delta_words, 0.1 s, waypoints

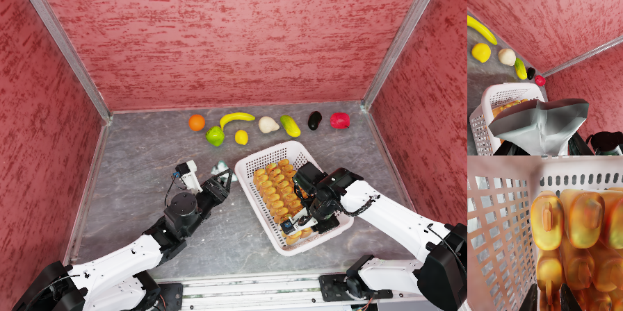R 224 796 284, -1 100 -1, -40 0 92, 18. L -36 666 381, 53 9 84, 45 -87 -19, 41. Camera 890, -1 83 56, 100 2 0

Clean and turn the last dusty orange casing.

R right 1 down 1 away 1 tipaway 0 open 1 L down 1 tipaway 0 close 10
